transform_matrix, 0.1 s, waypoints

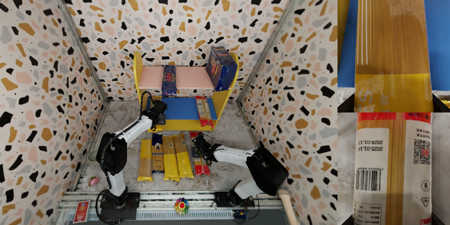R 272 -155 14, 47 1 -88, 2 -100 0, 77. L 434 130 152, 62 6 -78, 2 -100 -7, 80. Camera -126 59 880, 65 -2 -76, -1 -100 1
right matrix: 0.880 0.023 0.474 0.272 0.020 -1.000 0.012 -0.155 0.474 -0.001 -0.881 0.014; gripper: 0.077
left matrix: 0.786 0.016 0.617 0.434 -0.028 -0.998 0.061 0.130 0.617 -0.065 -0.784 0.152; gripper: 0.080

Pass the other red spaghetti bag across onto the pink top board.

right matrix: 0.898 0.035 0.438 0.265 0.041 -0.999 -0.005 -0.159 0.437 0.022 -0.899 0.007; gripper: 0.037
left matrix: 0.801 -0.034 0.598 0.469 -0.044 -0.999 0.002 0.120 0.597 -0.028 -0.802 0.153; gripper: 0.040
